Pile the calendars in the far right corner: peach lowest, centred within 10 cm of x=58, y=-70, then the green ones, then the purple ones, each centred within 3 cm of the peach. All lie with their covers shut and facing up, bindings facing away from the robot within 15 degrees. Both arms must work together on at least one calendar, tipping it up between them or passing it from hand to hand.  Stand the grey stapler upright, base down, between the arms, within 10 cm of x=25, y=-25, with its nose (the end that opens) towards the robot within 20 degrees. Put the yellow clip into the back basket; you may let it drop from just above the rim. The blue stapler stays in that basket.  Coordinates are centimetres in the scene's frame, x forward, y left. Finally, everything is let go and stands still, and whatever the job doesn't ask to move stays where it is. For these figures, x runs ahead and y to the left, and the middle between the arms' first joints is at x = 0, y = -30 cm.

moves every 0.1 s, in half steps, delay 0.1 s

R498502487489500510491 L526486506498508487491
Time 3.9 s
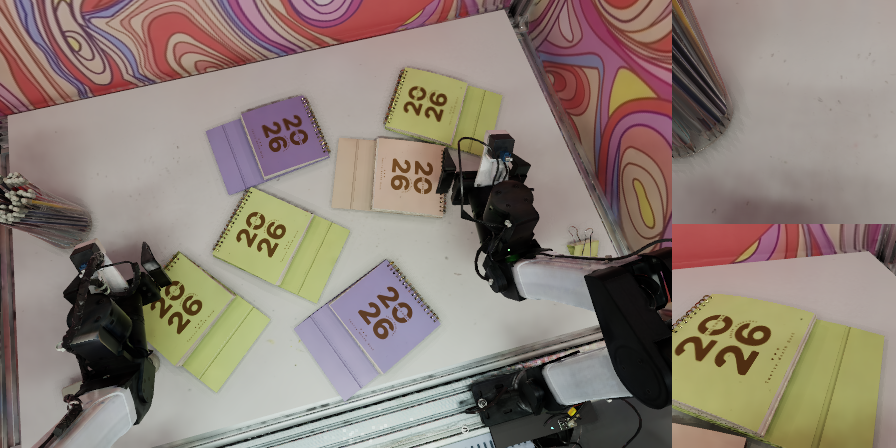C574 R564678333497530595600499504096 L407681287461540583591505540098

R494502475482500519491 L553474513495514476491
R494498475483500520495 L552466514498514476495
R492500470479500527489 L567460521498518468490
R489514463470500531489 L576474517493520461490
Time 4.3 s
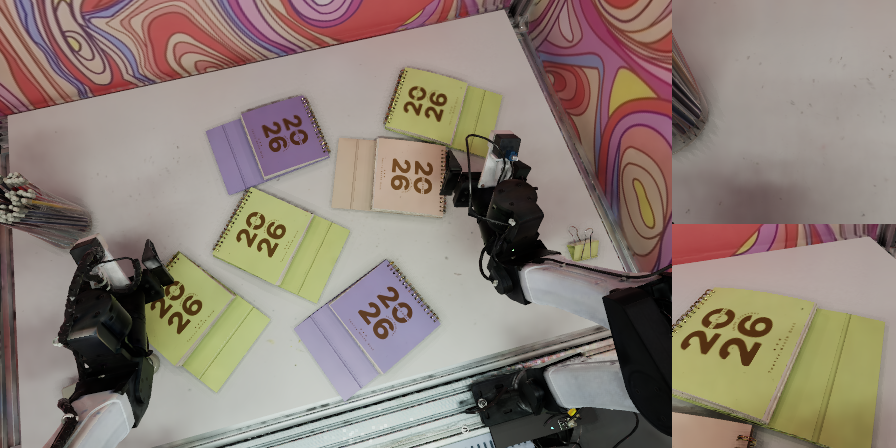C574 R564677330496535594600506503086 L412677288468543585593499536087

R490516466473500526494 L564488510491518467495
R489512463472500528489 L570488511492520463491
R488514461468500530490 L577492511491522460491
R486508457465500535484 L595488516492524454487
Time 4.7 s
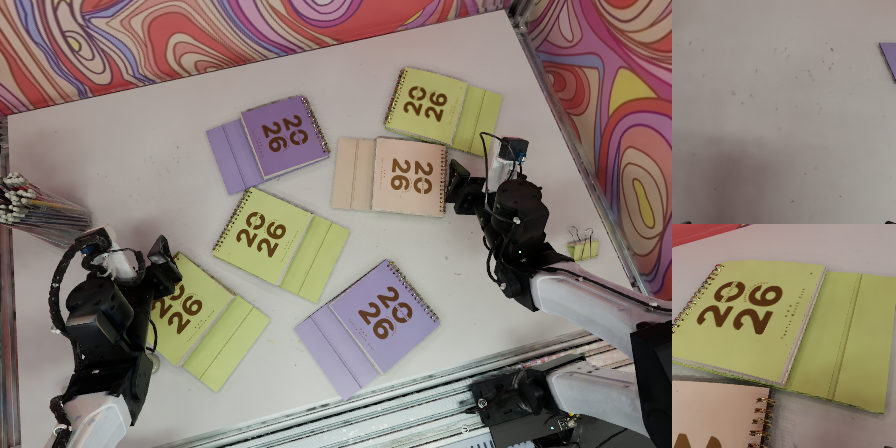C574 R563679325491545589598518501070 L422675290483550585595485528073

R484504456463502539489 L602482520497526450491
R482502459461502539487 L602484520496526447494
R484502460461504539492 L602488520496526447500
R487500471471502529500 L603492521494526448500
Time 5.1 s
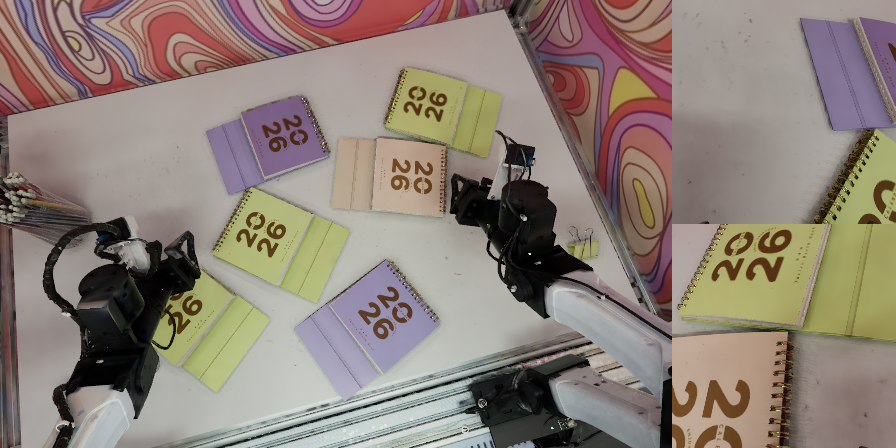C574 R561680318482558580594534496052 L435674293505553585592464517062

R490500482482502519500 L604492520494526448500
R492496493491502511500 L603488519494526448500
R496488502498502508500 L602482520495526446500
R496482507501502505500 L602476523496526447500
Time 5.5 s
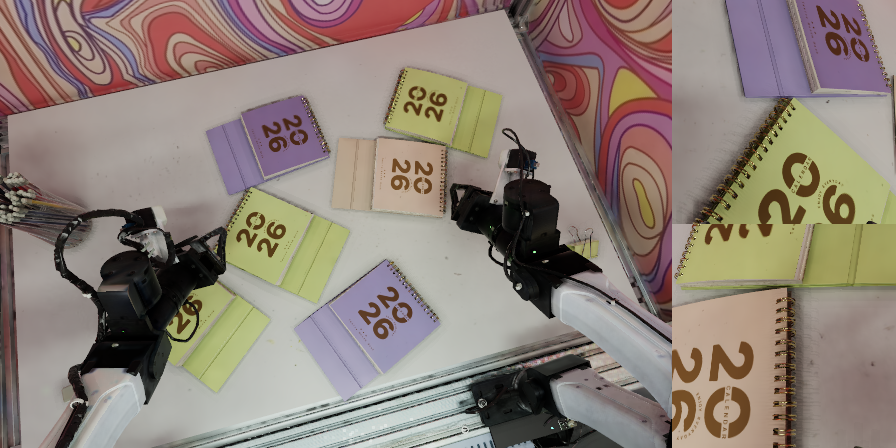C574 R560682314478565573591540491050 L450676295528554580582443510061

R497478510503500506500 L603472526499526446500
R497478510504500505500 L605468527499526446500
R498484508 L603466526499528446500
R498492503 L602464527499528446500
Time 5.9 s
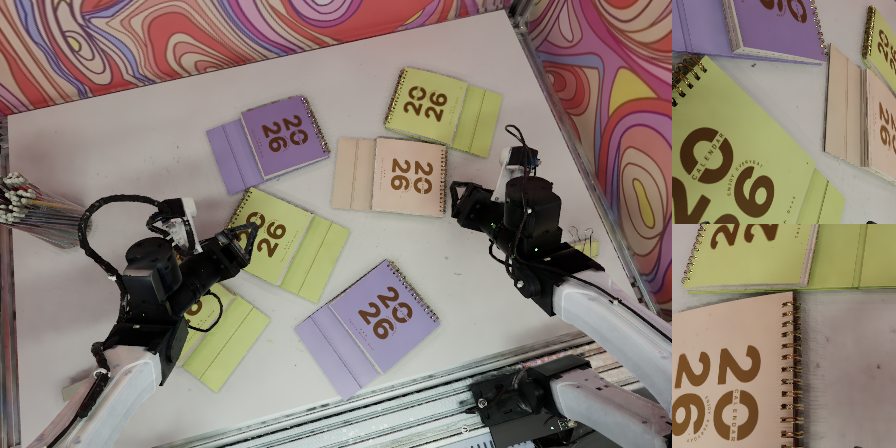C574 R560680315477564573590543491050 L465677297549548572566425505061

L601462525499528446500
L598464523499528451500
L587464518500526456500
L573464517502522462500
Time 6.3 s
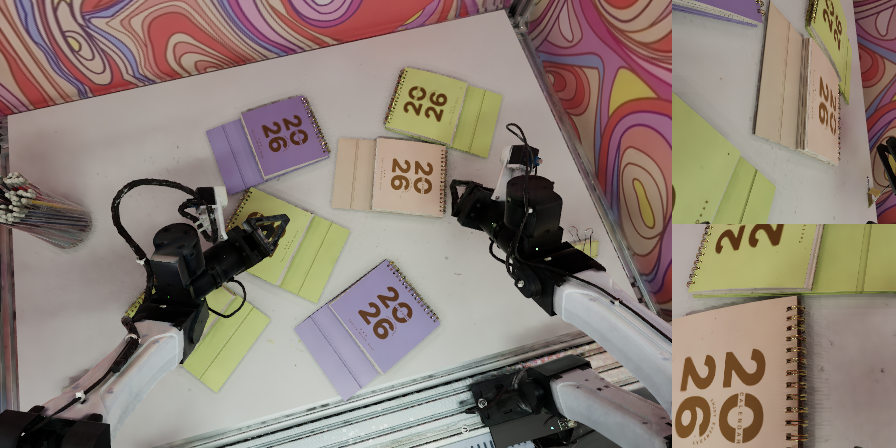C574 R559680315477564573590543491050 L479676300567538564548412502061

L548466512503516472500
L542472511504514477500
L539476509503512479500
L539482509504512481500
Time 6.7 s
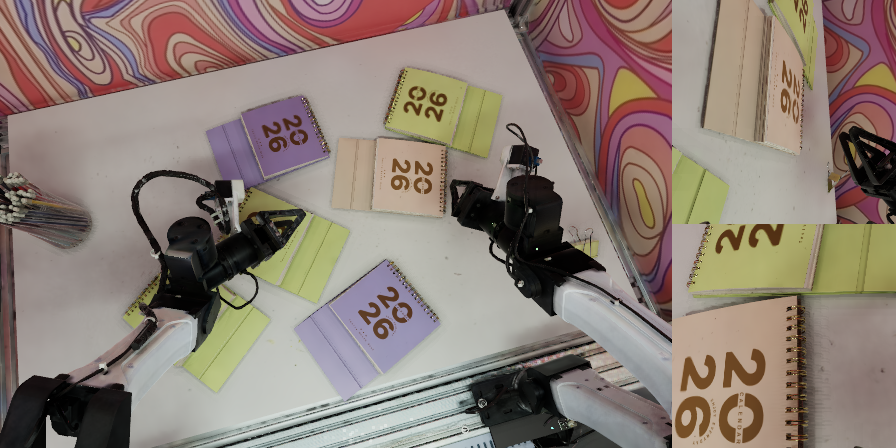C574 R559680315477564573590543491050 L486675302575530559536407502061

L535486507503512483500
L532484509505512484500
L530482508504510486500
L530484508504510486500
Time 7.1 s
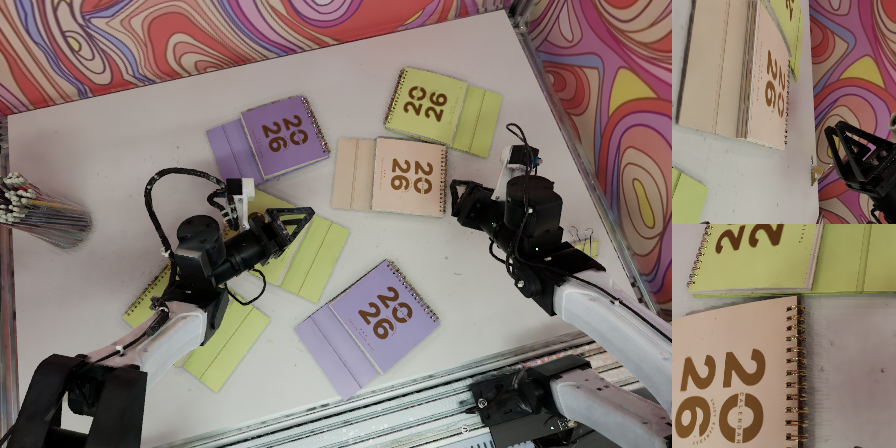C574 R559680315477564574590543491050 L490675302579525556529404502061

L529484506504510486500
L523486504504510489500
L517486503504508493500
L512484503506506494500
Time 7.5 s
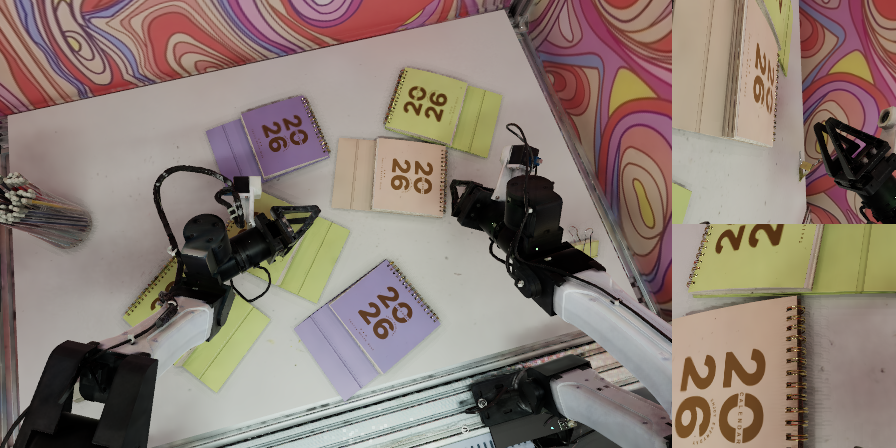C574 R559680315477564574590543491050 L492675303582522553525403502061

L511484504506506497500
L511486504506506497500
L511488504506506497500
L511492502504504498500
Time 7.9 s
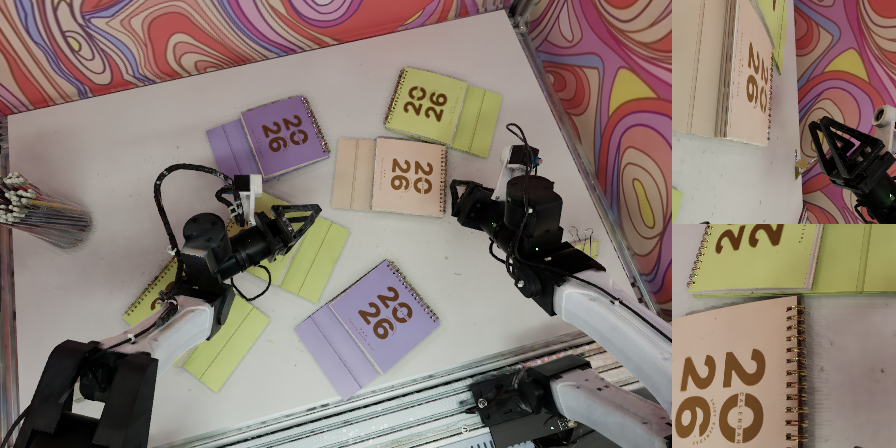C574 R559680315477564574590543491050 L493674303582520553524403501061

L505498499
hold
hold
hold
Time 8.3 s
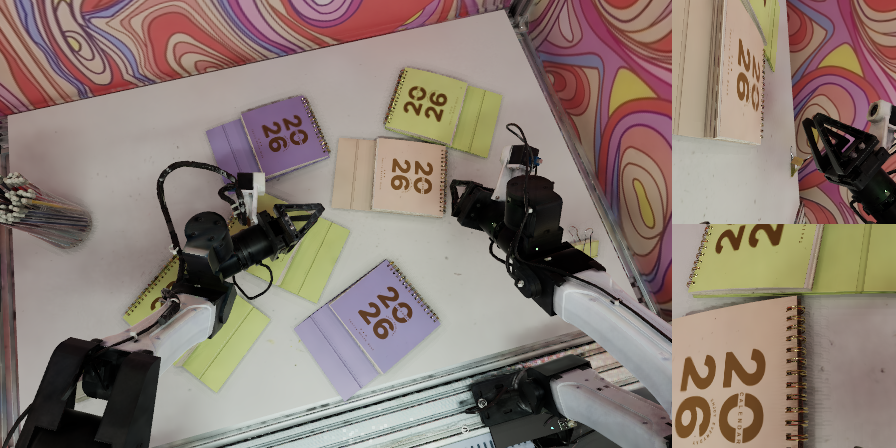C574 R559680315477564574590543491050 L494673303583519552523403499061

hold
R493512519
R488526540500502500500
R482538554
R481540561500504500500
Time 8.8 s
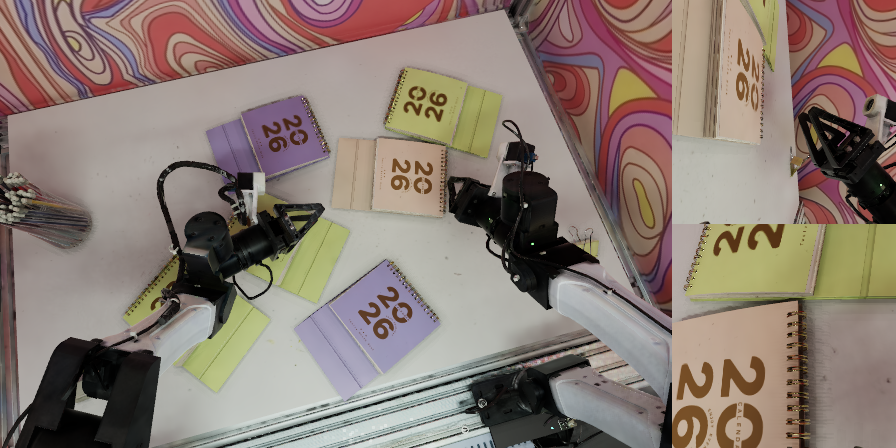C574 R558682318477564573590543491050 L494673303584519552523403499061

R487520546
R491520534506504501500
R494526522506502501500
R497538517
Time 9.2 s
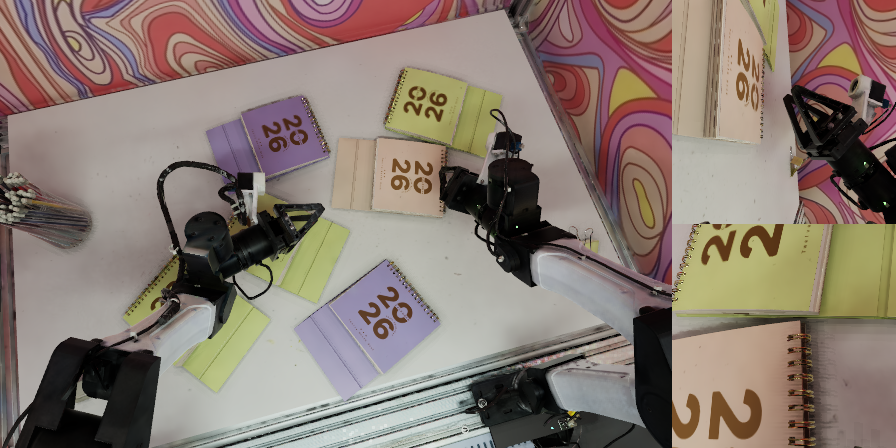C574 R557687325477564573589544490050 L494673303584519552523403499061

R498534508
R499528502
R498528499
R500536496
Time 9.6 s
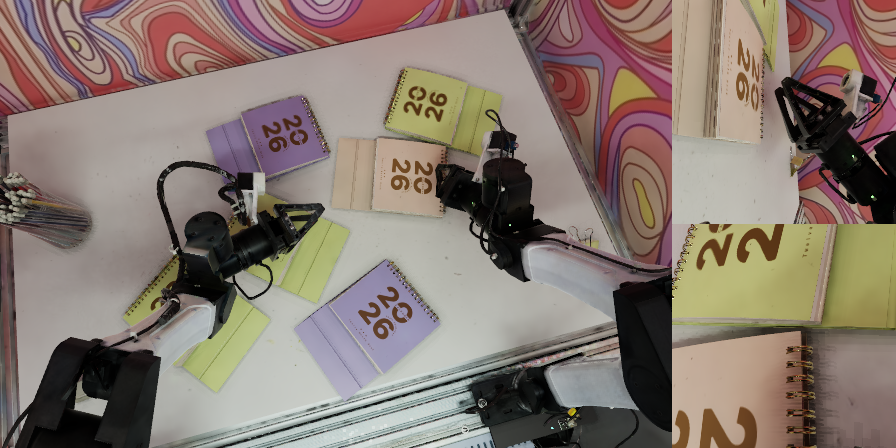C574 R556690328477562575589544491050 L494673303584519552523403499061

R502542489495502497500
R501542487495502497500
R504542486495502497500
R504544486495502497500
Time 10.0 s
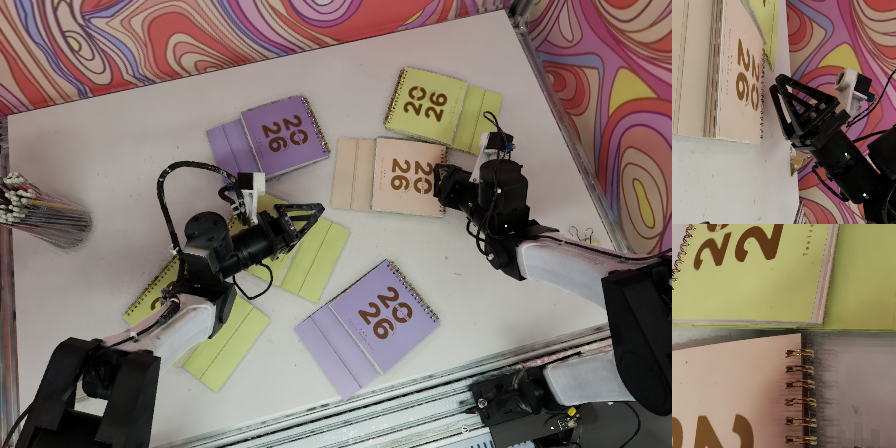C574 R555692328477561575589545491050 L494673303584519552523403499061

R505538487493502496500
R506532485493502496500
R505526487495502497500
R505526487495502497500
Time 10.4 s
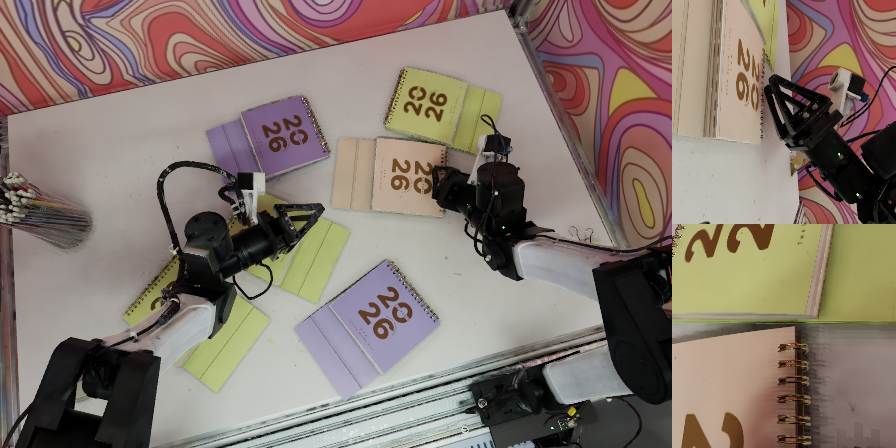C574 R555694328477561575589545491050 L494673303584519552523403499061

R506526485493502496500
R507530483493502496500
R505526484493502496500
R503518490
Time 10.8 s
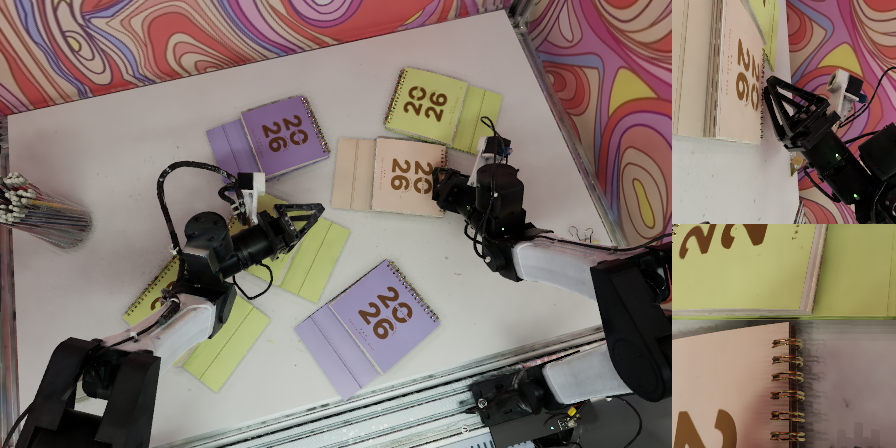C574 R555695328477561576589544491050 L494673303584519552523403499061

R503518490492500498500
R503518490492500498500
R504518489492500498500
R504518489492500498500
R503518488492500498500
R503516490492500498500
R503516490494500499500
R502516489494500499500
R502516489494500499500
R502516489494500499500
R496516491492500498494
R487516490492500498494
